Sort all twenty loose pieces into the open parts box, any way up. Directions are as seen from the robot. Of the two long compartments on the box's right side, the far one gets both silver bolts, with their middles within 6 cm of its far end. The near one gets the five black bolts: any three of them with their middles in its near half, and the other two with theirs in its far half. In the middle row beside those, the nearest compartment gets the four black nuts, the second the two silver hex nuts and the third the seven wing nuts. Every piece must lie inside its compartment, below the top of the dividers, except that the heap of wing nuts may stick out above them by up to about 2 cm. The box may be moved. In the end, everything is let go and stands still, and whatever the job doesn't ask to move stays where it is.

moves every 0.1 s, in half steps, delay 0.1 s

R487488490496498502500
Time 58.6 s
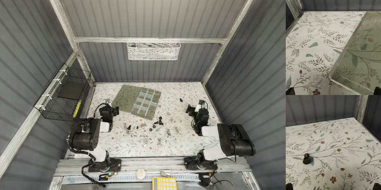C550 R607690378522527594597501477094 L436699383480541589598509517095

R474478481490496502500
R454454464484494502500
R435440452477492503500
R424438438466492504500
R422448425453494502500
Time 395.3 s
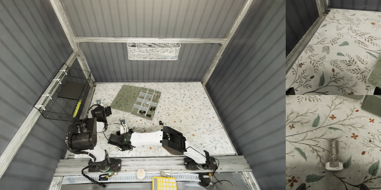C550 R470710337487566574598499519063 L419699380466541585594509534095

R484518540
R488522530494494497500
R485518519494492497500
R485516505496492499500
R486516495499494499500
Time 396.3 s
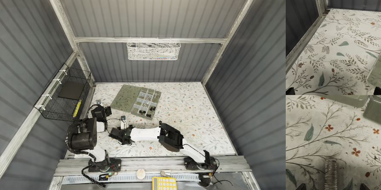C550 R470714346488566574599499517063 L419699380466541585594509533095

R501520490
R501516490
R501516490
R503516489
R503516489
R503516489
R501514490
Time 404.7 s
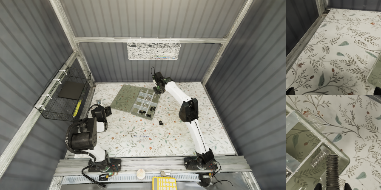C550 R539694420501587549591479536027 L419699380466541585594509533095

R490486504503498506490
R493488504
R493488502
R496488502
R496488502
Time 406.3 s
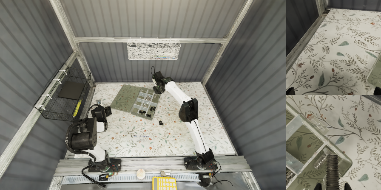C550 R537693421498586550591481536027 L419699380466541585594509533095

R489512492494498503490
R494526486493498502490
R497534489493498499490
R498532493
R500518500500500500490
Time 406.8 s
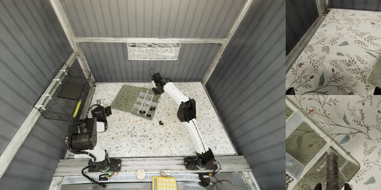C550 R536699420499589546591482538027 L419699380466541585594509533095

R500518500
R500506503501500499490
R500504503
R500502503
R501508501501502499490
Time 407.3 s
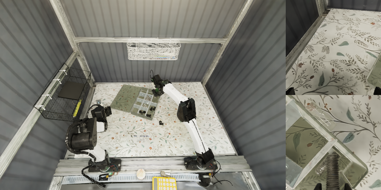C550 R537704420499589545591482538027 L419699380466541585594509533095

R503514500
R504510498
R504510498
R506508497
R506508497
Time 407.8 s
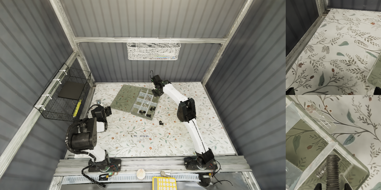C550 R536705421499589546591482537027 L419699380466541585594509533095

R506506497
R506506497
R504506496
R504506496
R507506496
R507506496
R504506496
R506504497
R506502497
R506502497
R506502497
R506502497
R506502497
R506502497
R506502497
R504500498
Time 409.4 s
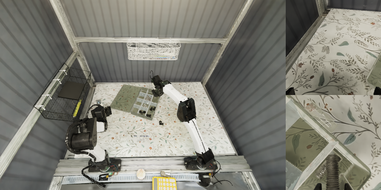C550 R536706420499589545591482537027 L419699380466541585594509533095

hold
R503496500
R503496500
R503496500
R503496500
R503496500500500497514
R503496500500500497508
R500496500500500497507
hold
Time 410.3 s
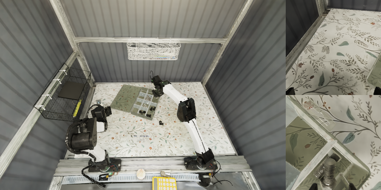C550 R537706420500589545591481537036 L419699380466541585594509533095

hold
hold
R501504496
R498462487497500506500
R497420477497500511500
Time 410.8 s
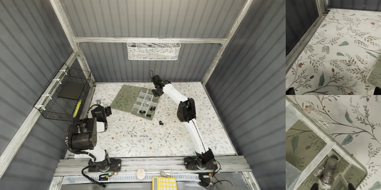C550 R537704421500589546591481537035 L419699380466541585594509533095

R499414452492506514500
R503416428486508514500
R504434432488508513500
R500444422492508514512
R498456415495508517512
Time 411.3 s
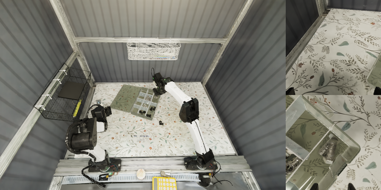C550 R538695413499591542593486534037 L419699380466541585594509533095

R497464417498508517507
R491458425503510520512
R490460429506510522512
R495472421502510521507
R495476445502508518500
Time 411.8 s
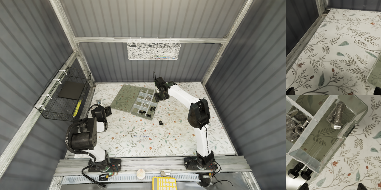C550 R539693395497593537595491529058 L419699380466541585594509533095

R492480445502508518512
R493486438500510517511
R500496414496510516506
R494488436499506516500
R494488439499508516500
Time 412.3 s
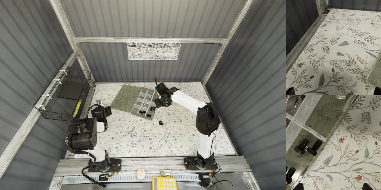C550 R540693381495594535597497524069 L419699380466541585594509533095

R497494436499510516500
R501506415495510514500
R497500434496508513500
R497500436496508516500
R499506435496510516500
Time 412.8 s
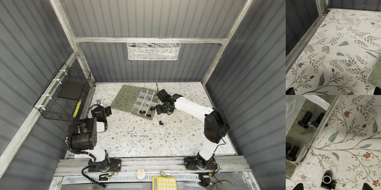C550 R541694368493594533598501519069 L419699380466541585594509533095

R504516412493510516500
R499508435495508514500
R496508441493510516500
R495512448493510516500
R497520439490510516500
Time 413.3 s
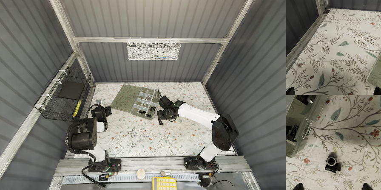C550 R542697355490594531599507513069 L419699380466541585594509533095

R496514452492506514500
R495516476496506510500
R497520492497506506500
R498526493497504503500
R501530493
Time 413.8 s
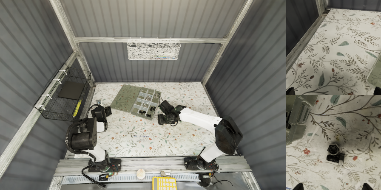C550 R542701350487595529599511508069 L419699380466541585594509533095

R504534493
R504534493494502497500
R503534494494502497500
R504532496494502497500
R506528494
